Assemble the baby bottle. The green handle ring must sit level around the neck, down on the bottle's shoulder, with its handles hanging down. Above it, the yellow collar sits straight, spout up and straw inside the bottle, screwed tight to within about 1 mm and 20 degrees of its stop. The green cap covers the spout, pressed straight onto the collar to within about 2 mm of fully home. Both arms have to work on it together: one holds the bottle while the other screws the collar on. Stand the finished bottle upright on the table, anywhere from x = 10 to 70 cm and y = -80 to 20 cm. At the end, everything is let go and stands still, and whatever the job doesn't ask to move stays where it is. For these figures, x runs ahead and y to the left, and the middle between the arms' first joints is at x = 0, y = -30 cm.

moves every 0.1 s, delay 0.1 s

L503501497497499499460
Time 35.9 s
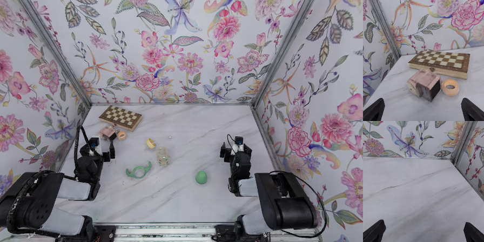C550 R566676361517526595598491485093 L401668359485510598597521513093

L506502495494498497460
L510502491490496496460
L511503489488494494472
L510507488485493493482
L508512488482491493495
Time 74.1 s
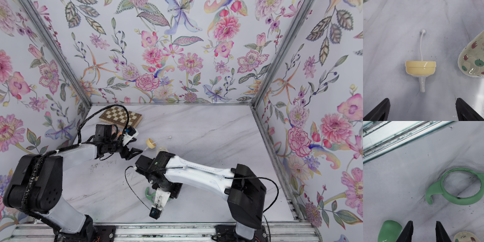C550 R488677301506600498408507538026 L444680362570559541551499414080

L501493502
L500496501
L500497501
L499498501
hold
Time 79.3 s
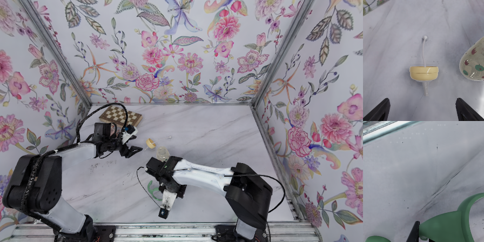C550 R493687303498600498407499537010 L445679363571557541551500414080

R503482499495524517491
R498480501495525519491
R495479503495525520491
R494480504495524521491
R494480505494524521491
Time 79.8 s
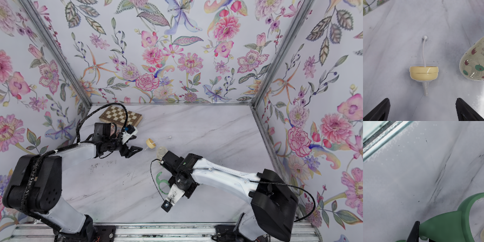C550 R498683304481598496423488563010 L445679363571557541551500414080

R492480506494523521491
R491480507494523522491
R489480508493523522491
R488480510493522523491
R485479512493522523491
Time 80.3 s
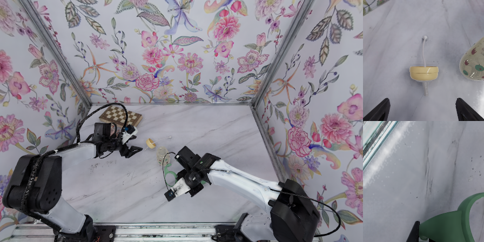C550 R500680307463593497448482583010 L445679363571557541551500414080

R484479514493521524491
R481479515493521524491
R480478518493520525491
R478478520493519526491
R476477522493519527491
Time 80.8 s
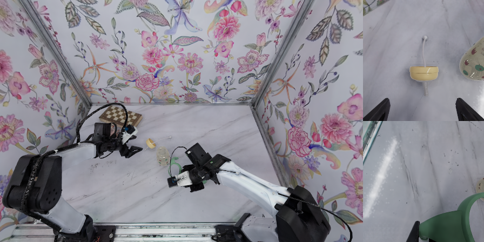C550 R499679312445584500477484596010 L445679363571557541551500414080

R474477524493518527491
R472476526493517528491
R470476530492517528491
R471479530492515527491
R475479523495511522491
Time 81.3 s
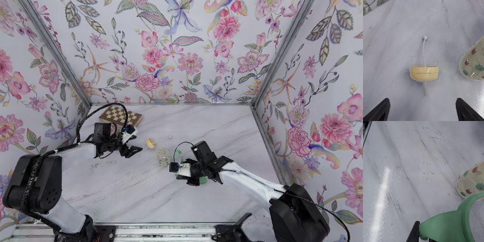C550 R493678320428569507504494600010 L445679363571557541551500414080

R477478520497508520491
R478477519498506519491
R480480518498505517491
R483483516498505515491
R486482512500503513491
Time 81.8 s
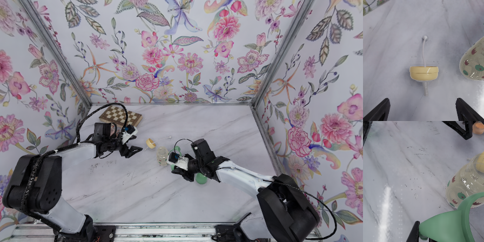C550 R489677326420560510515502599010 L445679363571557541551500414080

R487482511501502513491
R487482511501502512491
R487484512501502512491
R487484511501502512491
R489484509502501510491
